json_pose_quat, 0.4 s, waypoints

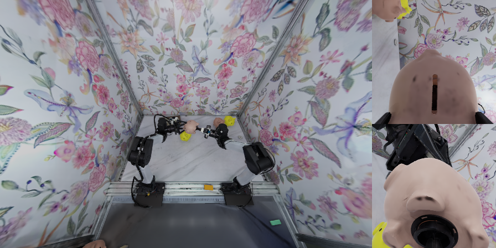R 372 -42 231, 40 91 -6, 75 -29 59, 0. L 396 63 237, 26 -97 -4, 1 -3 100, 75. Camera -133 55 885, 65 0 -76, 0 -100 0
{"right": {"position": [0.372, -0.042, 0.231], "rotation": [0.176, -0.454, -0.567, -0.664], "gripper": 0.000}, "left": {"position": [0.396, 0.063, 0.237], "rotation": [0.689, 0.713, 0.093, 0.090], "gripper": 0.075}}

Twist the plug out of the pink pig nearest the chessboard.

{"right": {"position": [0.350, -0.100, 0.228], "rotation": [0.149, -0.577, -0.562, -0.574]}, "left": {"position": [0.436, 0.131, 0.246], "rotation": [0.571, 0.798, 0.048, 0.186], "gripper": 0.034}}
